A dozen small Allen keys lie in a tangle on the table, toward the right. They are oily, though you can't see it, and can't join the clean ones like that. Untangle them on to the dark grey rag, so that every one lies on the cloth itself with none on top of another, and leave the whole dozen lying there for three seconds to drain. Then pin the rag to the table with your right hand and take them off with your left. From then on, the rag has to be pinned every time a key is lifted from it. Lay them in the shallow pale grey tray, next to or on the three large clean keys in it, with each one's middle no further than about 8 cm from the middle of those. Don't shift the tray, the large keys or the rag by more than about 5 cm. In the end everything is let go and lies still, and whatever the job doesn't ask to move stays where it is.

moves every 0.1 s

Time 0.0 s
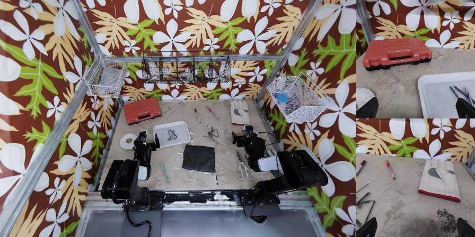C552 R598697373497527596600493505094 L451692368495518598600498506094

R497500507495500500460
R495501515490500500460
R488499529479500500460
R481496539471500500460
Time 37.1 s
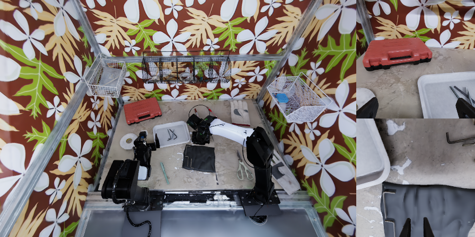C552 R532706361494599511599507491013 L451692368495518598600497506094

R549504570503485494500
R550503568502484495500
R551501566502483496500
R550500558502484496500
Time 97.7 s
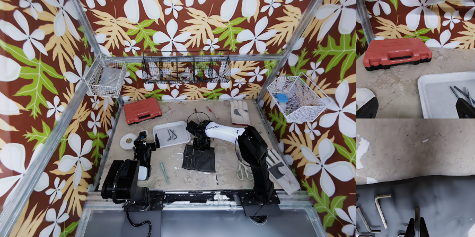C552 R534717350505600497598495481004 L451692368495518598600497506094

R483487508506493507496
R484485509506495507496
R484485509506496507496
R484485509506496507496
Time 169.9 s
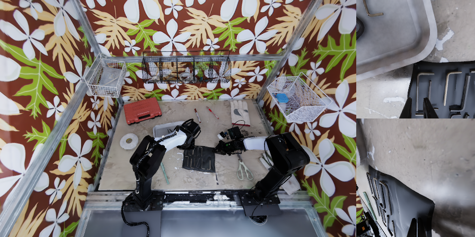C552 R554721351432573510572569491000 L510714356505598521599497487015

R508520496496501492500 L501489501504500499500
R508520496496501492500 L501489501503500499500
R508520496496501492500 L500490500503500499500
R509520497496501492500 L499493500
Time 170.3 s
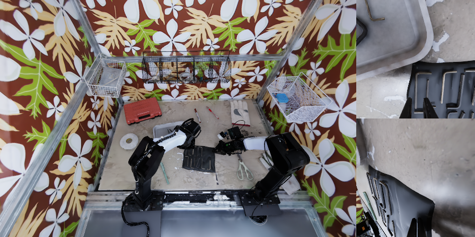C552 R554721351432573510572569491000 L510712357507597524599497486015

R508520496496501492500 L499497499
R508520496496501492500
R508520496496501492500 L499503499
R509520497496501492500 L499502499
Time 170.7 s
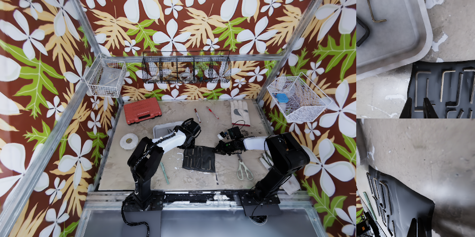C552 R554721351432573510572569491000 L510711356507597525599497486015

R509520497496501492500
R509520496496501492500
R508520496496501492500
R508520496496501492500 L500510498497501502500
R508520496496501492500 L500518497496501503500
R508520496496501492500 L499523497495501504500
R509520496496501492500 L499524496494501504500
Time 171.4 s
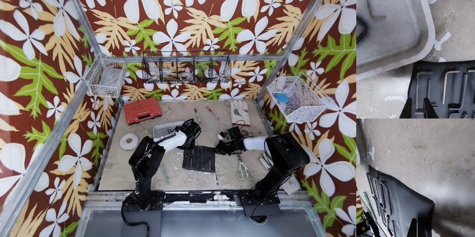C552 R554721351432573510572569491000 L510714356505597523599498486015

R509520497496501492500 L500523497495501503500
R509520497496501492500 L500519498496501502500
R508520496496501492500 L501518498496501502500
R508520496496501492500 L500519498496501502500
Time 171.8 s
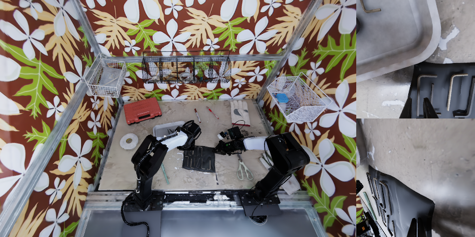C552 R554721351432573510572569491000 L510717356503598521599500486015

R508520496496501492500 L500519497496501502500
R508520496496501492500 L500519497496501502500
R509520496496501492500 L500517497496501502500
R509520496496501492500 L500514498496501502500
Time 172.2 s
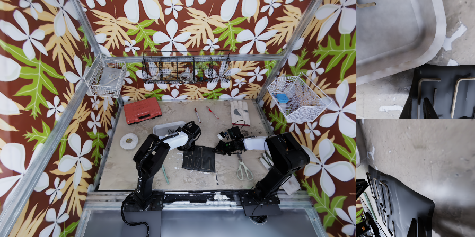C552 R554721351432573510572569491000 L510720356502598519599501486015

R509520497496501492500 L500512498497501502500
R508520496496501492500 L500509498497501501500
R508520496496501492500 L501508498
R508520496496501492500 L501508498
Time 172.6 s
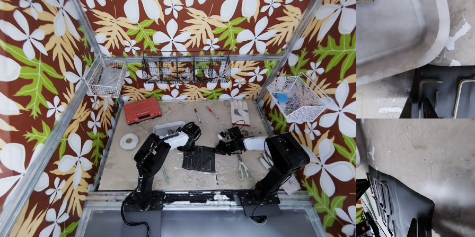C552 R554721351432573510572569491000 L509721355501598518599501486015

R509520496496501492500 L501507499
R509520496496501492500 L501504499
R508520496496501492500 L501503499
R508520496496501492500 L501503499
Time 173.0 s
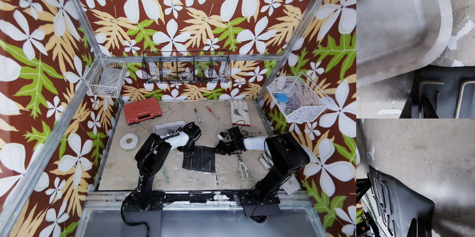C552 R554721351432573510572569491000 L509722355500598517599502486015

R508520496496501492500 L501502500
R509520496496501492500 L500502500
R509521496496501492500 L500502500
R509520496496501492500 L500502500500500500485
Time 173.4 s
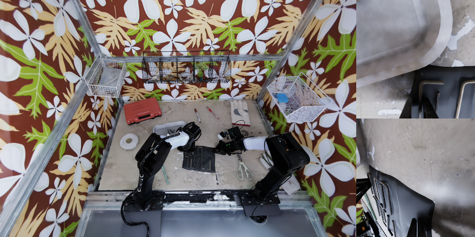C552 R554721351432573510572569491000 L510722355501599517599502485010

R508521496496501492500 L500502500500500500485
R508521496496501492500 L500503499500500500495
R508521496496501492500 L499503499
R509521496496501492500 L499503499
R509521496496501492500 L499503499
R509521496496501492500 L499503499
R509521496496501492500 L499503499
R509521496496501492500 L499502499
R508521496496501492500 L499503499
R508521495496501492500 L499502499
R508521496496501492500 L499502499
R509521496496501492500 L499503499
R509521496496501492500 L499503499
R509521496496501492500 L499497499501500500498
R509521495496501492500 L499491499502500499498
R509521495496501492500 L499479500504500497498
R508521495496501492500 L500467500506500496498
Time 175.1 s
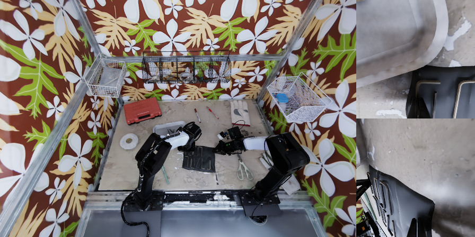C552 R554721351432573510572569491000 L510721355502599517599501485003

R509522495496501492500 L500457501508500494498
R509522495496501492500 L501450502510500493498
R509522495496501492500 L497457505509499494498
R509522495496501492500 L491468506506498497498
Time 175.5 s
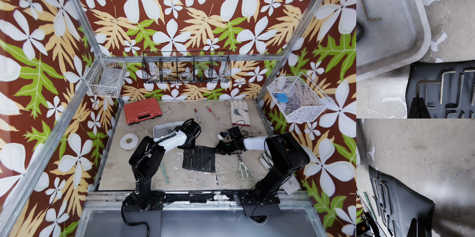C552 R554721351432573510572569491000 L511712356507597524599496485003

R509522495496501492500 L480480513504496499498
R509522495496501492500 L471483520504495500498
R509522495496501492500 L460483530504493500498
R509522495496501492500 L456483533505493500498
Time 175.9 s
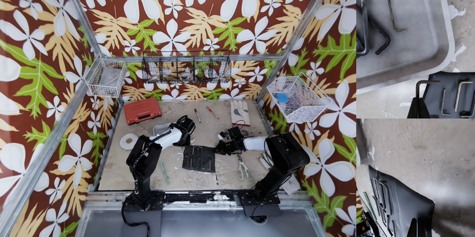C552 R554721351432573510572569491000 L502712362505597524600497492003

R509522495496501492500 L453483534505494500498
R509522495496501492500 L452483535505494500498
R509522495496501492500 L454487533504495499498
R509522495496501492500 L455492530503495500498
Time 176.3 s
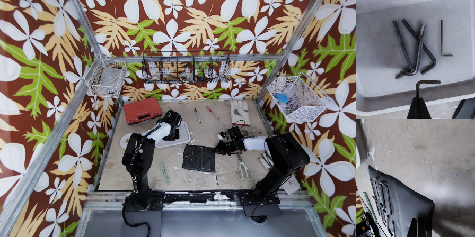C552 R554721351432573510572569491000 L487711371502597525600498500003

R509522494496501492500 L463500523501496500498
R509522494496501492500 L469504519500498500498
R509522494496501492500 L482502514501499500498
R509522495496501492500 L490499512
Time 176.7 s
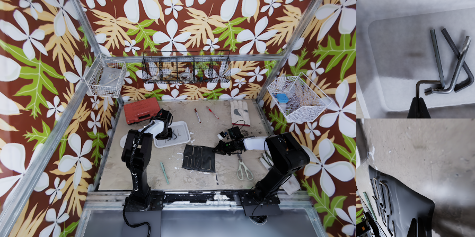C552 R554721351432573510572569491000 L474717375499598520600500506003

R509522494496501492500 L498492511504501500498
R509522494496501492500 L500489510504501499498
R509522494496501492500 L501488508504500499498
R509523494496501492500 L501487508504500499498
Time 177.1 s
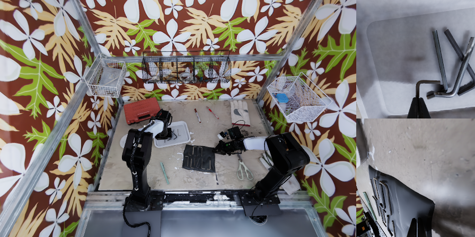C552 R554721351432573510572569491000 L474718376500598520600499505003

R509523494496501492500 L501487508505500500498
R509523494496501492500 L501487508505500500498
R509523494496501492500 L500487508504500500498
R509523494496501492500 L499488507504500500498
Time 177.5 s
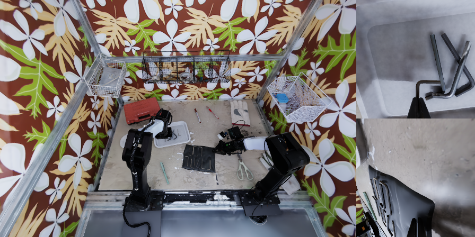C552 R554721351432573510572569491000 L475716377500598521600499505003

R509523494496501492500 L499490504503500500498
R510523494496501492500 L499494500
R510523494496501492500 L499495500
R509523494496501492500 L499496499
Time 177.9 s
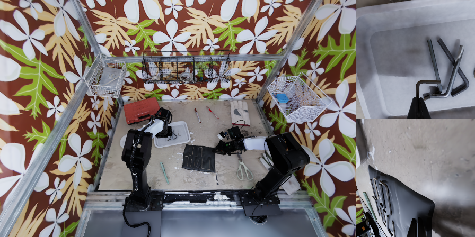C552 R554721351432573510572569491000 L475715378501597523600498505003

R509523494496501492500 L499498499
R509523494496501492500
R509523494496501492500 L499502498
R509523494496501492500 L499502498
R510523494496501492500 L499502498
R510523494496501492500 L499502498
R509523494496501492500 L500502498
R509524494496501492500 L500502498
R509523494496501492500 L500502498
R510523494496501492500 L500502498
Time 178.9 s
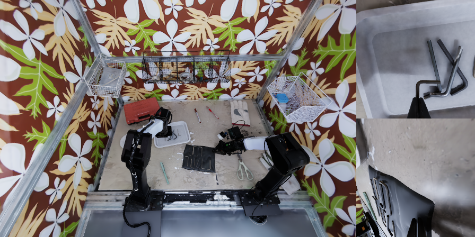C552 R554721351432573510572569491000 L475714378500597524600499505003

R510523494496501492500 L500502498
R509523494496501492500 L500501499
R509523493496501492500
R509523494496501492500
R510524494496501492500
R510524494496501492500 L500506500499499500498
R510524493496501492500 L500512499497499501498
R510523493496501492500 L500520499496499501498
R510524493496501492500 L500527499494500501498
R510523493496501492500 L500529499494499501498
R510523493496501492500 L500527499495499501498
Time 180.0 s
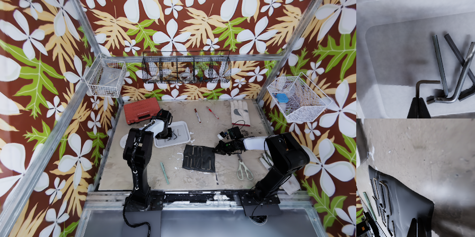C552 R554721351432572510572569491000 L474719377499598520600500505003

R510523493496501492500 L501518501497499500514
R510523493496501492500 L501513502498500500508
R510523493496501492500 L501512501498500500505
R509523493496501492500 L501512501
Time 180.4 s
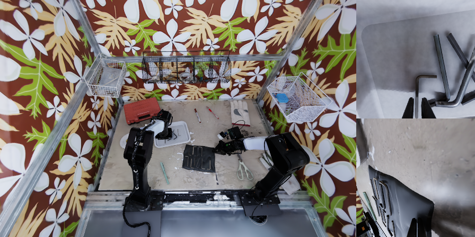C552 R554721351432572510572569491000 L474720377499598519600500505010

R509523493496501492500 L501511501
R510523493496501492500 L501511501
R510523494496501492500 L501509500
R510523494496501492500 L501498501501499499500
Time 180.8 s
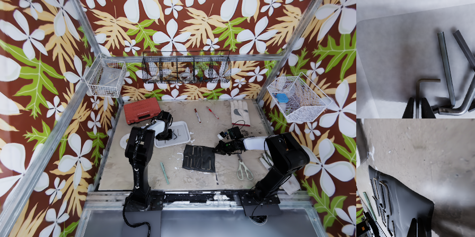C552 R554721351432572510572569491000 L474723377498599517600501505010

R509523493496501492500 L501488503503499499500
R509523493496501492500 L501475504506500498500
R510523493496501492500 L501463504508500498500
R510523494496501492500 L506452502511500497500
R510523494496501492500 L511447499512501497500
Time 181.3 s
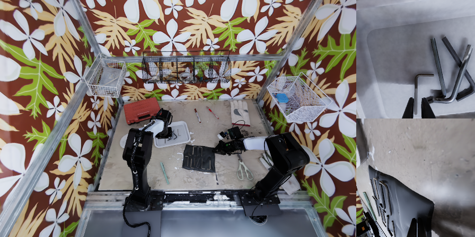C552 R554721351432572510572569491000 L475718378499598522600499505010

R509523493496501492500 L524457488509502496500
R509523493496501492500 L537471476506503497500
R509523493496501492500 L549485461502505497506
R510523494496501492500 L554491454501505497506
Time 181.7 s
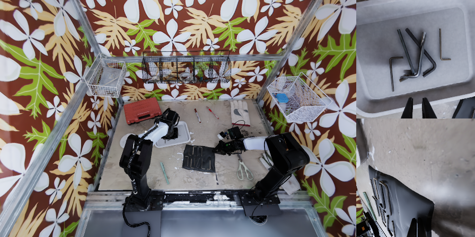C552 R554721351432572510572569492000 L488708371505596529600495498014

R510523494496501492500 L553491449501504497500
R510523494496501492500 L551489448502503496500
R509523493496501492500 L544491447502503497500
R509523493496501492500 L537494448501502498500
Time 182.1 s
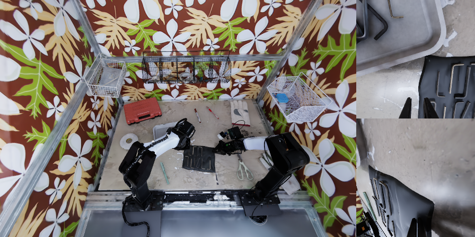C552 R554721351432572510572569492000 L506708352510596527599493488015

R509523493496501492500 L527500454500501500500
R510523494496501492500 L519505460499500501500
R510523494496501492500 L509506472499499502500
R510523494496501492500 L503505482
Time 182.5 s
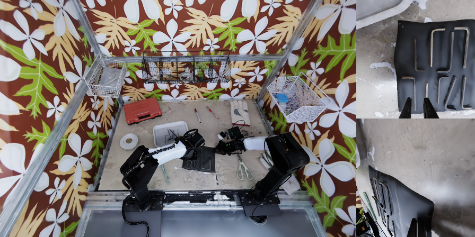C552 R554721351432572510572569492000 L513711339509597524598495484015

R509523493496501492500 L499501492500497501500
R509523493496501492500 L497499497
R509523494496501492500 L497497499
R510523494496501492500 L497497499
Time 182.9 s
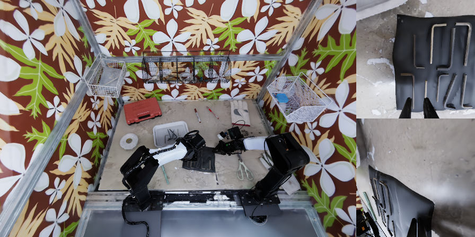C552 R554721351432572510572569492000 L513712338509597523599495485015

R510523494496501492500 L497497499
R509523494496501492500 L497497499
R509523493496501492500 L497497499
R509523494496501492500 L498497499
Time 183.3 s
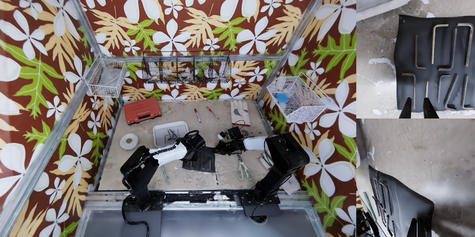C552 R554721351432572510572569492000 L513712338508597524599495486015

R510523494496501492500 L499497499
R510523494496501492500 L500497499
R509523493496501492500 L500497499
R509523493496501492500 L500498500
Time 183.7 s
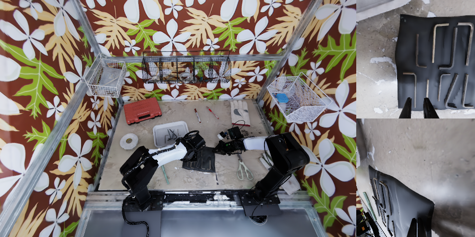C552 R554721351432572510572569492000 L513711338508597524599496486015

R509523493496501492500
R510523494496501492500
R510523494496501492500
R509523494496501492500
R509523494496501492500
R509523494496501492500
R509523494496501492500 L500509499498500502500
R509523494496501492500 L499517498497501503500
R510523494496501492500 L499522497495501505500
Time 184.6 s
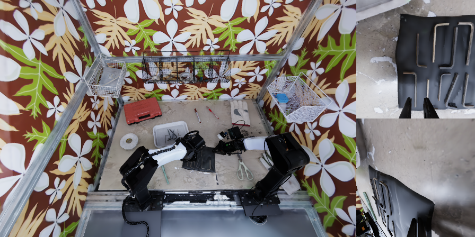C552 R554721351432572510572569492000 L512711338508597524599496486015

R510523494496501492500 L499524496495501505500
R509523494496501492500 L500522497496501504500
R509523493496501492500 L501517499497501503500
R509523493496501492500 L501516499497500502500
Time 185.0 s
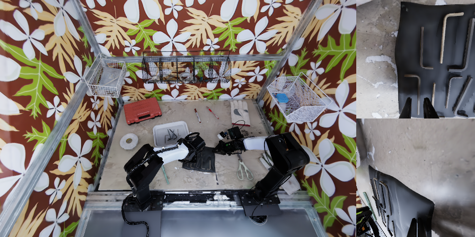C552 R554721351432572510572569492000 L511717337503598520599499486015

R510523494496501492500 L501517499497500503500
R510523494496501492500 L501516499497501502500
R510523494496501492500 L501516499497501502500
R509523493496501492500 L501514499497501502500
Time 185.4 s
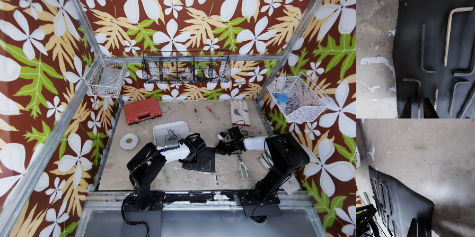C552 R554721351432572510572569492000 L511720337502598519599501486015

R509523493496501492500 L501512499497500502500
R509523493496501492500 L501510499497500502500
R510523494496501492500 L501508499
R510523494496501492500 L502506499
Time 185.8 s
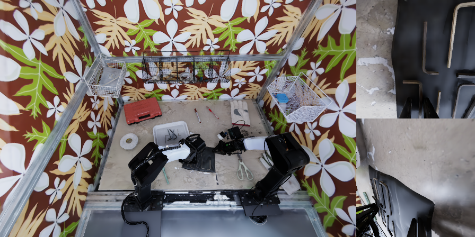C552 R554721351432572510572569492000 L511721337500598518599502486015

R510523493496501492500 L502505500
R510523493496501492500 L502505500
R509523493496501492500 L502505500
R509523493496501492500 L502504500
R510523493496501492500 L502503500
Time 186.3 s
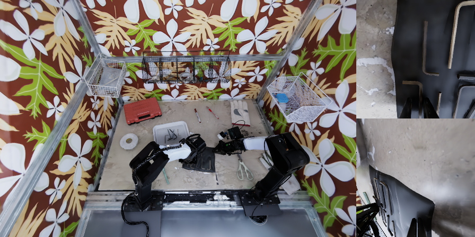C552 R554721351432572510572569492000 L511722337499599517599503486015

R510523494496501492500 L501503500
R510523493496501492500 L502503500500501499484
R509523493496501492500 L502503500500501499484
R509523493496501492500 L500504499500500500495
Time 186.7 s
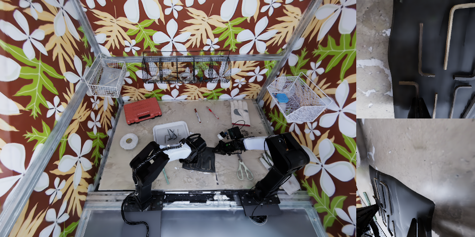C552 R554721351432572510572569492000 L512722337500599517599502486002

R509523493496501492500 L498504498
R510523494496501492500 L498503498
R510523494496501492500 L498503498
R510523493496501492500 L498503498
R509523493496501492500 L498503498
R510523493496501492500 L498503498
R510523493496501492500 L498503498
R510523493496501492500 L498503498
R509523493496501492500 L498503498
R510523493496501492500 L498503498
R510523493496501492500 L498503498
R510523493496501492500 L498497499500500499498
R509523493496501492500 L498491499501500498498
R510523493496501492500 L499479501504500496498
R510523493496501492500 L500467503506500494498
R510523493496501492500 L499458515507499493498
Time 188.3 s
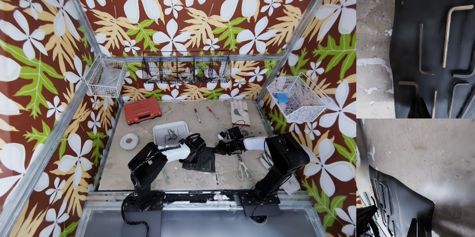C552 R554721351432572510572569492000 L512719337503598519599500486002

R510523493496501492500 L500452527509498493498
R510523493496501492500 L498460543507496495498
R510523493496501492500 L496467556506495496498
R510523493496501492500 L490477566504494499498
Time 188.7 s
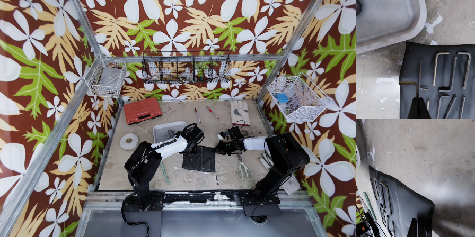C552 R554721351432572510572569492000 L512710351507596526600495492002

R510523493496501492500 L485488568501495501498
R510523493496501492500 L478492569500496502498
R510523493496501492500 L474490569500496501498
R510523493496501492500 L471491565500497501498
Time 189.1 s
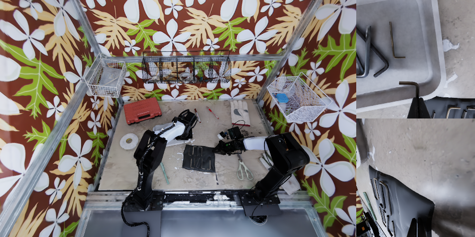C552 R554721351432572510572569492000 L506711375503596526600497501002

R510524493496501492500 L469494561499497501498
R510523493496501492500 L472500547497498501498
R510524493496501492500 L474505537496499501498
R510524493496501492500 L483505520496501501498
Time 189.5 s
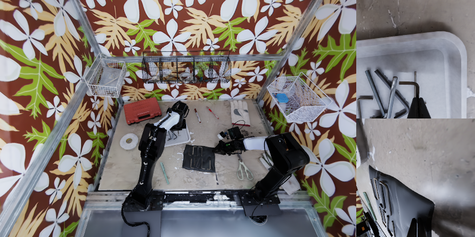C552 R554721351432572511572569492000 L497715392500597524600498507002

R510524493496501492500 L491502510497502501498
R510523493496501492500 L497495503
R510524493496501492500 L500490503
R510524493496501492500 L501487504
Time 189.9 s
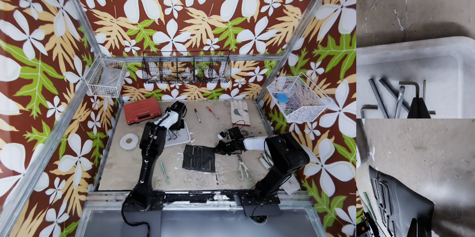C552 R554721351432572511572569492000 L494718393499598521600500506002

R510523493496501492500 L501487504
R510523493496501492500 L501487504
R510523493496501492500 L501488504
R510523493495501492500 L501489503
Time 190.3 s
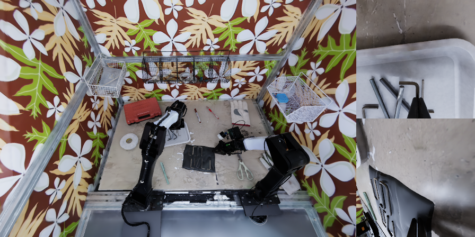C552 R554721351432572511572569492000 L495717393499598521600500506002

R510523493495501492500 L501492502
R510523493496501492500 L500494500
R510523493496501492500 L500495501
R510523493495501492500 L500495501
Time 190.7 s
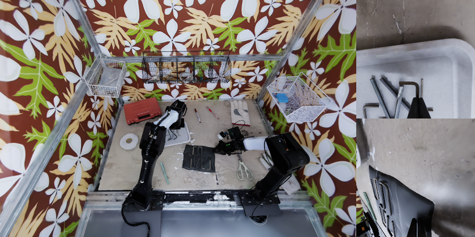C552 R554721351432572511572569492000 L495716393499598521600500505002

R510523493495501492500 L501496501
R510523493495501492500 L501496501
R510523493496501492500 L500496501
R510523493495501492500 L500496501
R510523493495501492500 L500496501
R510523493496501492500 L501496501
R510523493495501492500 L500496501
R510523493495501492500 L500496501
R510523493495501492500 L500497501
R510523493496501492500 L501498501
R510523493496501492500
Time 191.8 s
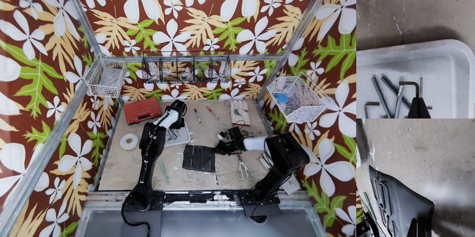C552 R554721351432572511572569492000 L495715393500598522600499505002

R510523493495501492500
R510523493495501492500
R510523493496501492500 L500506500499499500498
R510523493495501492500 L501512500498499500498
R510523493495501492500 L501519499497500501498
R510523493495501492500 L500526499496500501498
R510523493495501492500 L500529498495500501498
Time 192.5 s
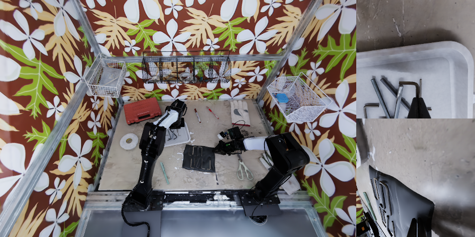C552 R554721351432572511572569492000 L495715394500597523600499505002

R509523493496501492500 L499533497494499502498
R510523493495501492500 L499531495494500502514
R510523493495501492500 L499527496494500502508
R509523493496501492500 L499522496495500502505
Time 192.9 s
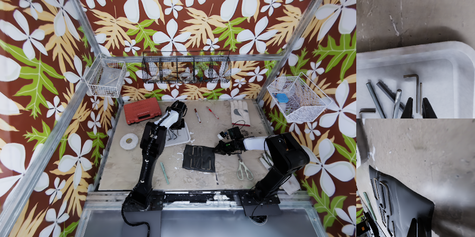C552 R554721351432572511572569492000 L495717394500598521600499505013

R509523493495501492500 L499521496495499501500
R509523493495501492500 L499522496495499502500
R510523493495501492500 L499522496495499502500
R510523493495501492500 L499519495496500501500
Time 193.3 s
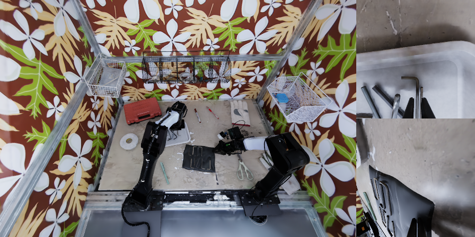C552 R554721351432572511572569492000 L495721394499598519600500505010

R509523493495501492500 L498505497
R509523493495501492500 L499491499501500499500
R509523493495501492500 L500478499503500499500
R509523493495501492500 L501465500506500498500
R509523493495501492500 L504454498508500497500
